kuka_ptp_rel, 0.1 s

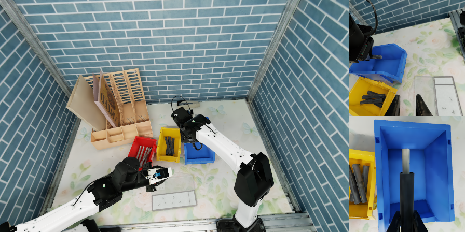R joints 32 104 94 -62 22 30, 372 -137 164, 42 -15 -89, -5 -99 15, 13. L joints -52 65 41 -3 17 30, 186 -13 210, 30 -85 -44, -93 -16 -33, 18. Camera -61 -36 888, 62 -2 -79, -6 -100 -2

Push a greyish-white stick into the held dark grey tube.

R: PTP_REL {A1 -0.70, A2 1.21, A3 -0.89, A4 1.60, A5 0.42, A6 -0.45}
R: GRIP(0.0)
L: PTP_REL {A1 -0.35, A2 0.72, A3 0.85, A4 -1.68, A5 -0.26, A6 0.83}
L: GRIP(18.8)
